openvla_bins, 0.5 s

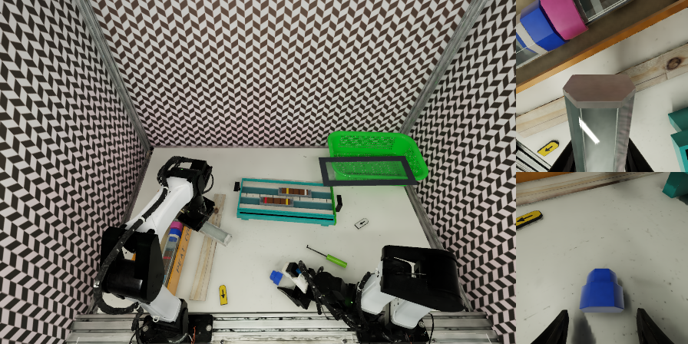R 88 345 829, -75 -2 66, 50 -68 55, 55. L -185 168 840, -3 62 79, 50 -67 55, 37. Camera 883, 1 -63 -77

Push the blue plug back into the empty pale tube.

122 131 137 128 128 129 153 128 128 128 128 128 128 68
